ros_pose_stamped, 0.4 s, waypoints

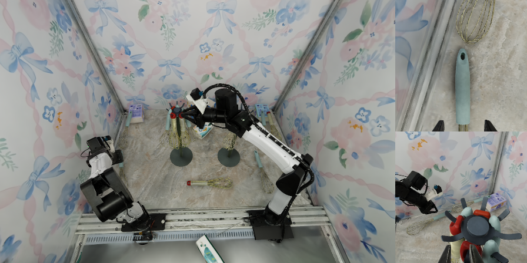R 338 100 412, 32 91 -26, 94 -34 -4, 17. L 308 485 99, 49 14 -86, 29 -96 1, 40. Camera -130 79 913, 60 -5 -80, -4 -100 3
right_pose: {position: {x: 0.3384, y: 0.1002, z: 0.4124}, orientation: {x: -0.656, y: -0.445, z: -0.491, w: 0.361}}
right_gripper: {position: 0.0173}
left_pose: {position: {x: 0.3077, y: 0.4850, z: 0.0993}, orientation: {x: -0.955, y: -0.140, z: -0.260, w: 0.034}}
left_gripper: {position: 0.0396}

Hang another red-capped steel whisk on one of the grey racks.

right_pose: {position: {x: 0.3390, y: 0.1025, z: 0.4053}, orientation: {x: -0.664, y: -0.442, z: -0.484, w: 0.360}}
right_gripper: {position: 0.0187}
left_pose: {position: {x: 0.3030, y: 0.4842, z: 0.0937}, orientation: {x: -0.958, y: -0.143, z: -0.245, w: 0.033}}
left_gripper: {position: 0.0395}
